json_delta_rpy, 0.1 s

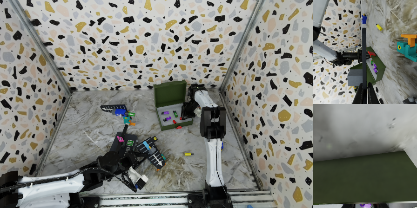R 477 -245 33, 1 31 -95, -100 -3 -2, 25. L 166 -11 171, 46 -83 -32, -6 34 -94, 5. Camera -119 -55 884, 64 -2 -77, -3 -100 0

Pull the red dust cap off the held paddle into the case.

{"right": {"grip": 0.26}, "left": {"grip": 0.00}}
